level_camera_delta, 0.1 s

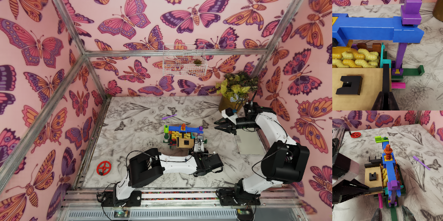R 261 651 423, -90 41 16, 17 0 99, 23. L 158 777 365, 3 49 87, 100 3 -6, 9. Camera 885, -1 78 63, 100 2 0

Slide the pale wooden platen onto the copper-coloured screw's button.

R500500500500500500501 L501494506498502496491
